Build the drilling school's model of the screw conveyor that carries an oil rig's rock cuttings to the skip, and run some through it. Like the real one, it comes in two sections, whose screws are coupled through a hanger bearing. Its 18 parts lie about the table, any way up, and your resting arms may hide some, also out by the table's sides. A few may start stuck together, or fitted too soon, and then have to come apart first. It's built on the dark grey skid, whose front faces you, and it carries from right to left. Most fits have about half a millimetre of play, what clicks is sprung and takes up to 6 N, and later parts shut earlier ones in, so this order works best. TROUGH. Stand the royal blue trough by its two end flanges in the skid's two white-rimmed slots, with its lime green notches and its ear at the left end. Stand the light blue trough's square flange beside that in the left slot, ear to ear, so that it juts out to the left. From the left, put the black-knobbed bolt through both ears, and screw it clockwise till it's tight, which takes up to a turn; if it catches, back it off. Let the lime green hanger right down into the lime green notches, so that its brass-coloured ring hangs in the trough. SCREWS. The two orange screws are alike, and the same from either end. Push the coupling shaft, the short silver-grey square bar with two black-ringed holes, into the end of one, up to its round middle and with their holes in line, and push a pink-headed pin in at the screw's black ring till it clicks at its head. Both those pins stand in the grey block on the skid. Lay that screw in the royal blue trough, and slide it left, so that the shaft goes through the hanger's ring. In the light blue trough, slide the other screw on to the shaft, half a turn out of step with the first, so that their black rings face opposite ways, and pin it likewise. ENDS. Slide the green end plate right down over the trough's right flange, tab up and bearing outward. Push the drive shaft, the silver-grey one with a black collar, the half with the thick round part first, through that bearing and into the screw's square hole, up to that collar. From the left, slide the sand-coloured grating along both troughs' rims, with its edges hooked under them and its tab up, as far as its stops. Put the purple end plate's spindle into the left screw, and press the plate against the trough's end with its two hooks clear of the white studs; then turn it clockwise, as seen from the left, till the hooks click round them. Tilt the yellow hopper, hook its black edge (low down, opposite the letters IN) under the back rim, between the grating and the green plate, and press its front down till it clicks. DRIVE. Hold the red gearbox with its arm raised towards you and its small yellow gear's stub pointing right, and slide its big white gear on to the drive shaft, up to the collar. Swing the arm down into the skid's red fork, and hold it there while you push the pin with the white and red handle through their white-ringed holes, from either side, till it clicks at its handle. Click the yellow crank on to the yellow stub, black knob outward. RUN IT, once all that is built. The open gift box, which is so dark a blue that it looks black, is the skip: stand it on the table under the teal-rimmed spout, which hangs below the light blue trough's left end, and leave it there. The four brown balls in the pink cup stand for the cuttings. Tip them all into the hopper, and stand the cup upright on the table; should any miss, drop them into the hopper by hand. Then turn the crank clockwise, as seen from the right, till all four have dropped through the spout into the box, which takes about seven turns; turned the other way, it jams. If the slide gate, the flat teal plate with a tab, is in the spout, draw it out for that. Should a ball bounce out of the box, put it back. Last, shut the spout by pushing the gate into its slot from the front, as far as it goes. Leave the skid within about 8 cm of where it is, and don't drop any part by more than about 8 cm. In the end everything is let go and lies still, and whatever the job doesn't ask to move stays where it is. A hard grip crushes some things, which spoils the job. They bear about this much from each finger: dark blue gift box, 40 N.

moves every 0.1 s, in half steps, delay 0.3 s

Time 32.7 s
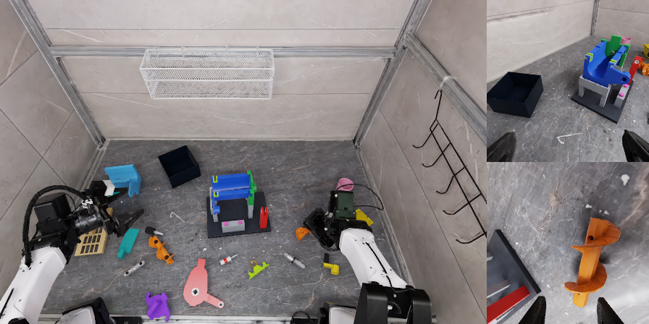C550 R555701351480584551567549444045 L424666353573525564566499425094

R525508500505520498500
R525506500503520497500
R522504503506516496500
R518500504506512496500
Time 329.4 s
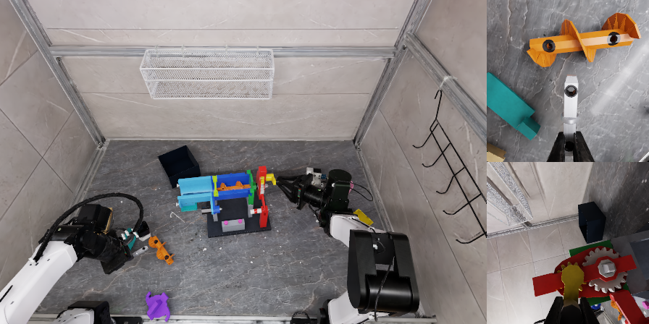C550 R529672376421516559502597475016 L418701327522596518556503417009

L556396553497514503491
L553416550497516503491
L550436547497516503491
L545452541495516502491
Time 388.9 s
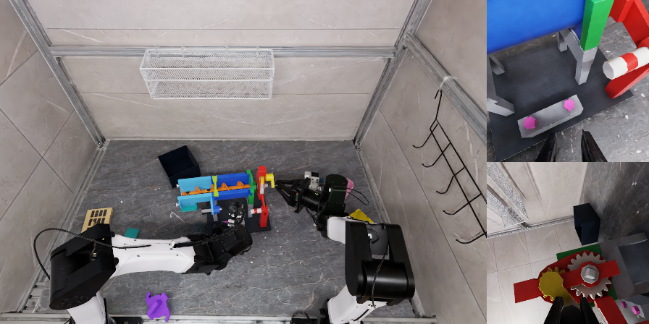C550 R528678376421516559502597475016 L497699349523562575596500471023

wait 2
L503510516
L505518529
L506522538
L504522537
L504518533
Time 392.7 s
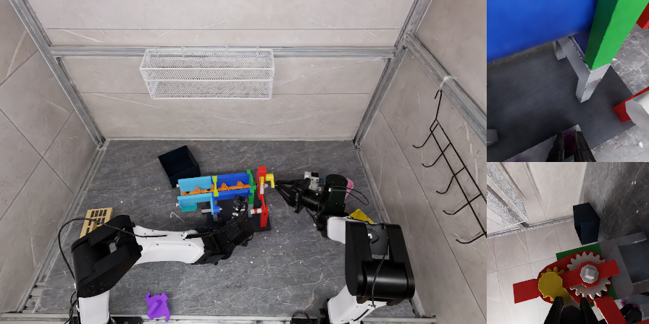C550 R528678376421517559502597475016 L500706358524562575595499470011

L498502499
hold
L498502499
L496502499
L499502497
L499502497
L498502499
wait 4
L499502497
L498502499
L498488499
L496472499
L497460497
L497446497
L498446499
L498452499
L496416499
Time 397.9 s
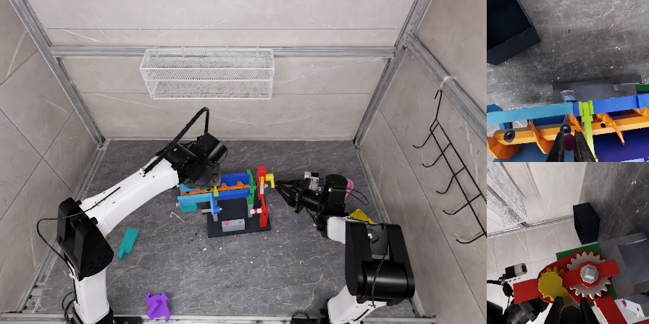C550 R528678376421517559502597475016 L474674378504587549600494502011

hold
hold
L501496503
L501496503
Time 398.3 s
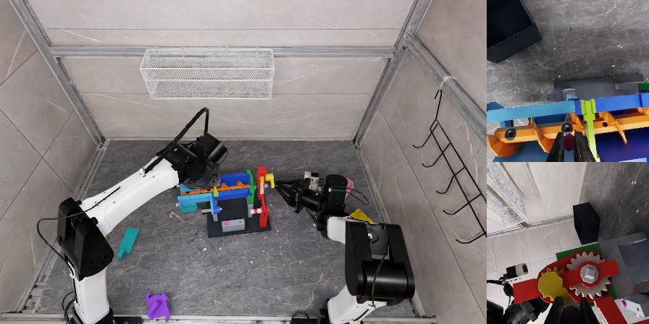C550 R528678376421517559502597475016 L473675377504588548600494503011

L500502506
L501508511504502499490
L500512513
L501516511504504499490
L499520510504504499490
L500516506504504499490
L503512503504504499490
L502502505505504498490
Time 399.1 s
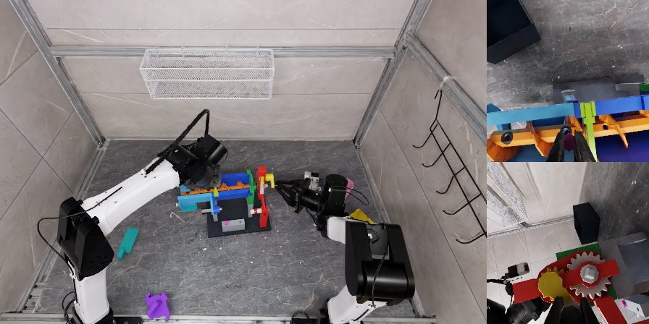C550 R528678376421517559502597475016 L474677378504588548600494502011

L502496505505504498490
L501496503
L500496500
L500496500
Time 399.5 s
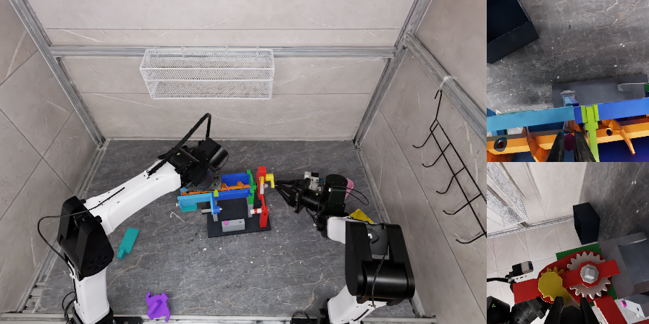C550 R528678376421517559502597475016 L474679378504587548600494502011

L498496499
L498494499
L497494497
L495492496
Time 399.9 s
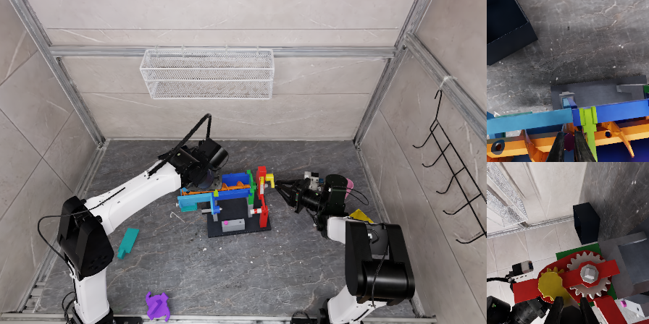C550 R528678376421517559502597475016 L475679378505587549600494501011

L495494496
L497494497
L497494497
L498494499
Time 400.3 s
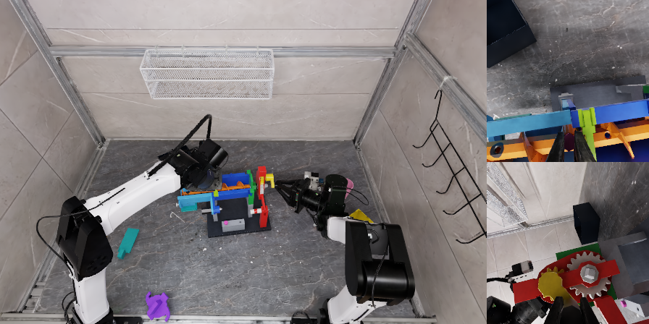C550 R528678376421517559502597475016 L475679379505587550600494500011

L498496499
L500496500
hold
hold
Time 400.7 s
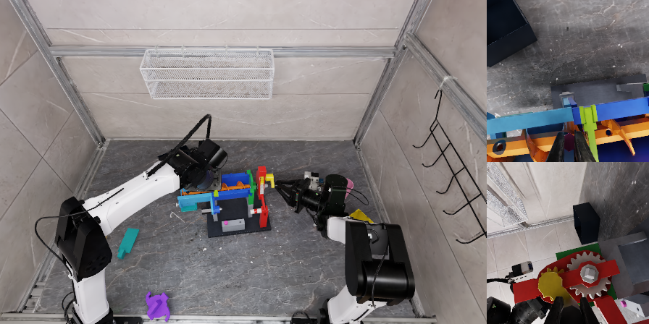C550 R528678376421517559502597475016 L474679378505587549600494500011

hold
L501494504
L501492504
L499492508
L499492510
L499494510
L497496508
L500496506
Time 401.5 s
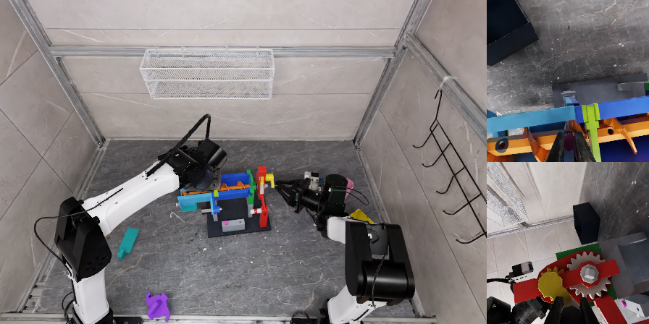C550 R528678376421517559502597475016 L474679378505587549600494500011

L502496505
L503496503
L505496504
L505496504
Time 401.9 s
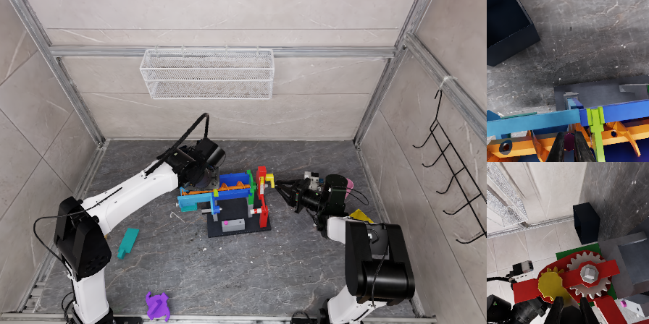C550 R528678376421517559502597475016 L473679378505587549600494500011

L503496503
L503496503
L503498503
L503498503
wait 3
L500502500
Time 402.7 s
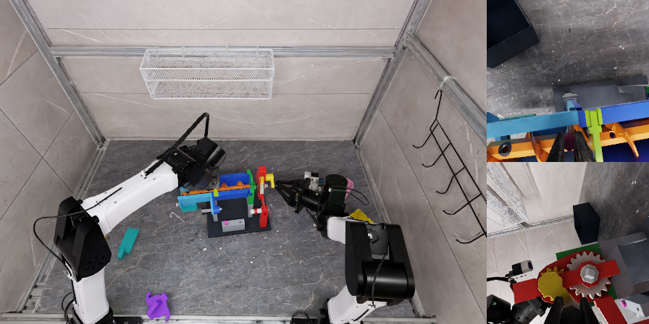C550 R528678376421517559502597475016 L473679379505587549600494500011

L503502499
L501506496
L500508494
L499512491497500501490
L498516489495500502490
L499518489493500502490
L500520487489500501490
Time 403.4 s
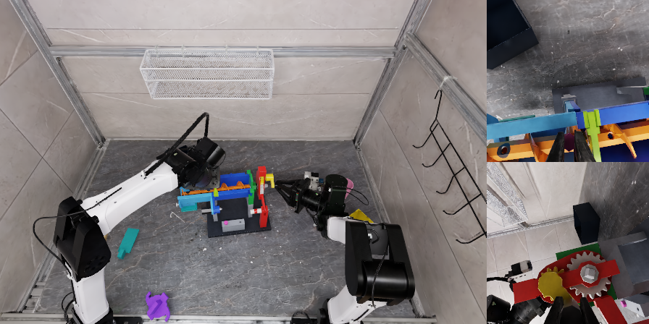C550 R528678376421517559502597475016 L473678379506586550600493500011

L499520491489500502490
L498520493489500502490
L497518497490498503490
L496520499492498504490
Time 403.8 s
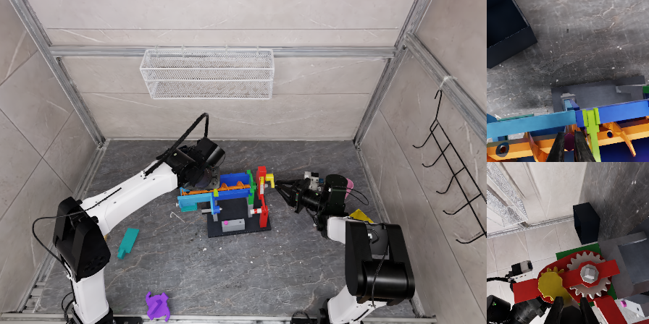C550 R528678376421517559502597475016 L474679379507587549600492499011

L496522499492498504490
L496524499492498504490
L496524499492498504490
L496524499492498504490
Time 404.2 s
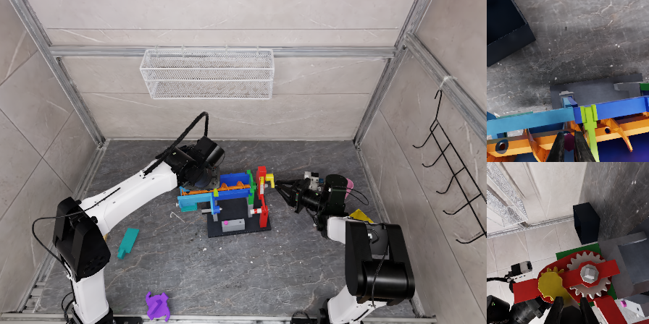C550 R528678376421517559502597475016 L474678378508587548600492499011

L498520499494498504490
L498514499
L501506498
hold
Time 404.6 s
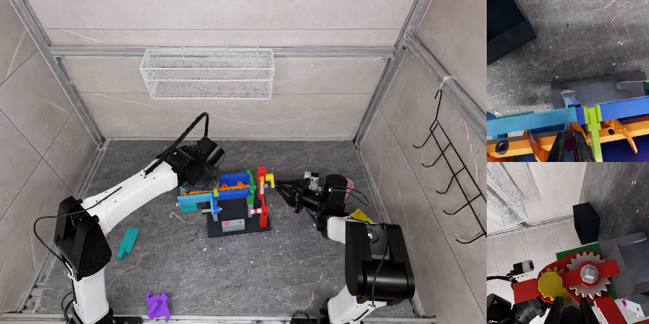C550 R528678376421517559502597475016 L473680378507588546600493499011

hold
hold
L501502498498500499490
L501504496
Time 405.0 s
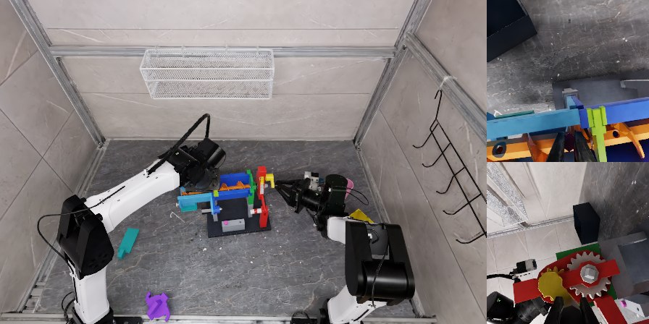C550 R528678376421517559502597475016 L473681378506589545600494500011

L503506497496500499490
L503508499
L503510497
L503512497
L501512496
L502514494496500499490
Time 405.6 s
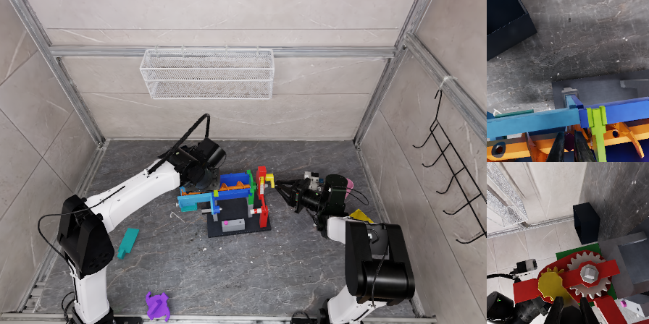C550 R528678376421517559502597475016 L473682378506589544600493500011

L502516494
L501520492
L501518492
L501518492
L502514494
L502514494
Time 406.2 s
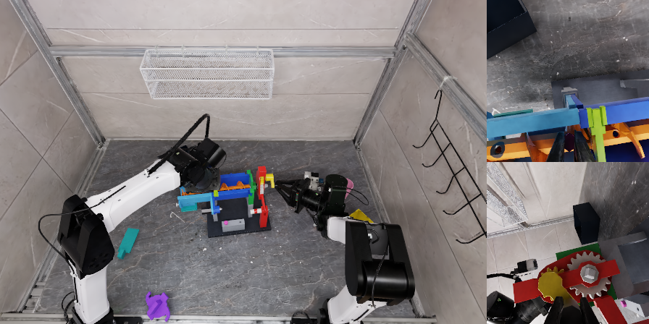C550 R528678376421517559502597475016 L473682378506590544600493501011

L502514494
L502514494
L500512494
L501508496
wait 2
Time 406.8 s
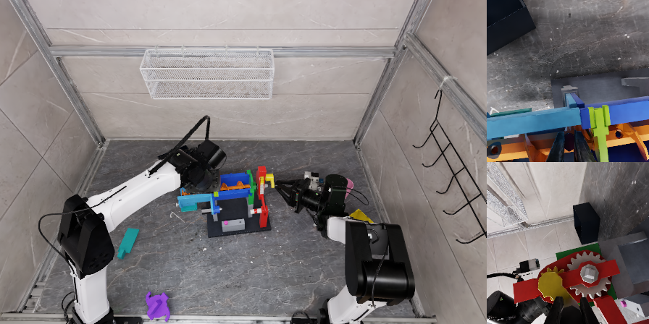C550 R528678376421517559502597475016 L473684377506590543600493501011

hold
L496508492495502502490
L496516486490502505490
L494524479487504506490
L493530470483504507490
L491530471483504507490
L490530473485502507490
L493520485490502505490
L494510494494500504490
L496504499497500503490
L497498501499500502490
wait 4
L498498499499500502514
L498498499499500502507
L498498499499500502505
hold
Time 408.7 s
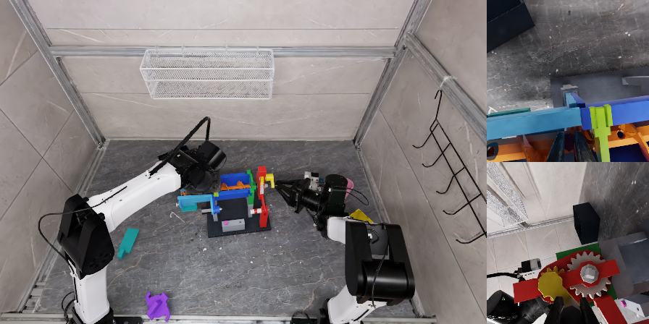C550 R528678376421517559502597475016 L474684377506590543600493501011

hold
hold
hold
hold
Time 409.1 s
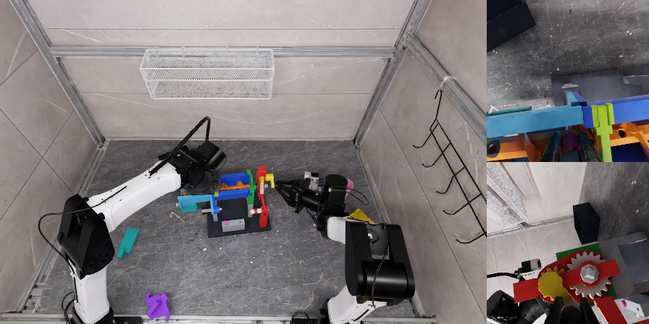C550 R528678376421517559502597475016 L473684376506591542600493501017

hold
L503482499
L504466495501502498500
L501456492
L498456489
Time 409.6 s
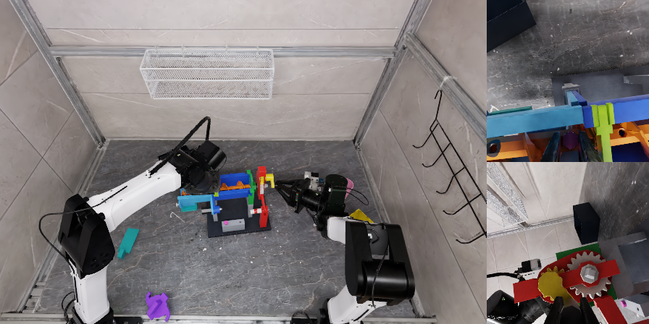C550 R528678376421517559502597475016 L473684376506591542600493501017

L494460485
L495458484
L498468487
L498480489
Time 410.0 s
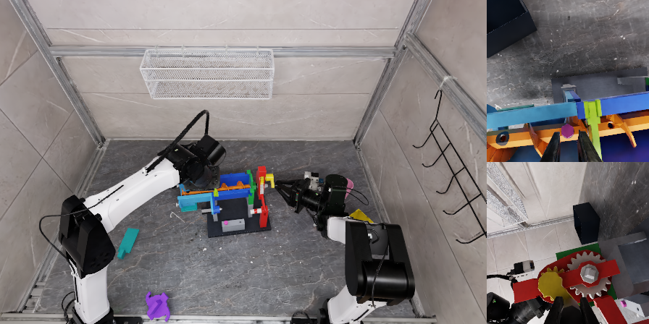C550 R528678376421517559502597475016 L473679377506590542600493501017

R498486493 L499490489
R497474484 L501494490
R498460489 L503492492
R497456497 L504492495
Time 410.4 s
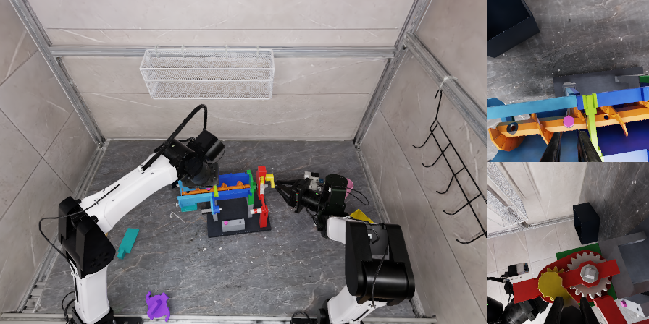C550 R528678376421517559502597475016 L473675376506591542600493501017

R496460511 L504492495
R493454525 L501492496
R492452535 L501492498
R493454544 L499492497
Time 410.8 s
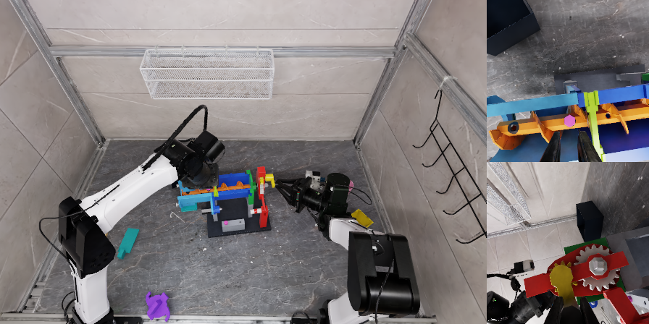C550 R528674374421517559502597474016 L473675375505591541600494501017

R491468552 L501492498
R489484556 L501492498
R490504554 L501492498
R489516551 L499492497
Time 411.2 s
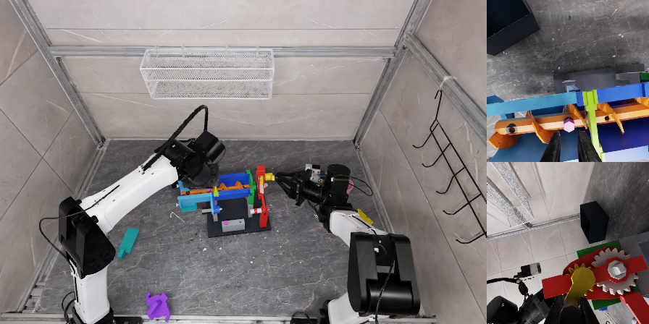C550 R527669378421517559502596474016 L473675375505591541600494500017

R489532545 L499494497
R492542537
R492552525
R493560514494500500500 L500506500
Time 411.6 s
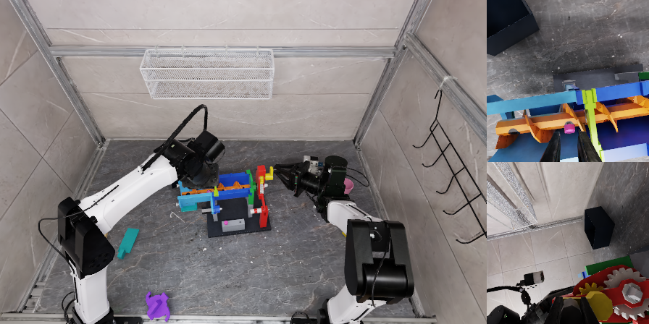C550 R527668385421516559502597477016 L473674375506591542600493500017

R494548506494500500500 L500508500
R498546495494500500500 L500506500
R501542490 L500506500
R502538488 L500508500
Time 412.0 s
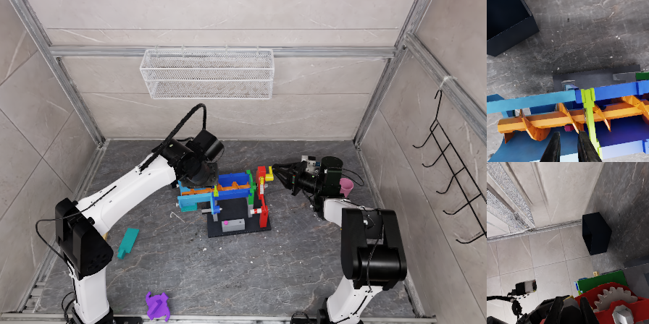C550 R526673388421516560502597477016 L473673375507590542600492500017

R502526494 L500506500
R503514492 L500506500
R504508493 L501504503
R504510489 L501504503
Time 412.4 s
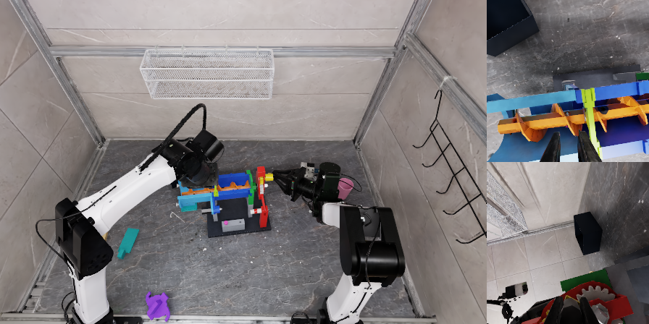C550 R526679387422518559502596473016 L473673375507590542600492500017

R505510487 L501504503
R505508485 L502504501
R504506489
R503502492
